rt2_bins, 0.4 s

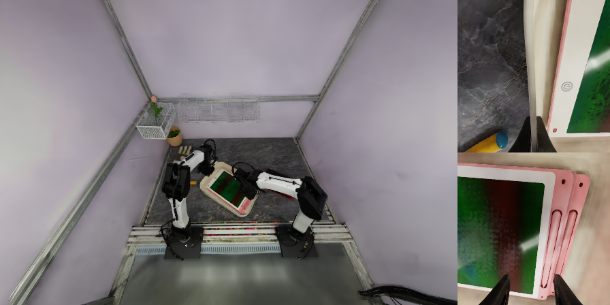R 204 -42 64, 4 8 -100, -53 -84 -9, 45. L 351 201 59, -2 -6 -100, -55 -83 6, 3. Camera -110 62 879, 63 -1 -78, -1 -100 0

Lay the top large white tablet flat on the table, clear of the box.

0 127 129 128 128 128 129 129 128 128 128 128 128 128 255
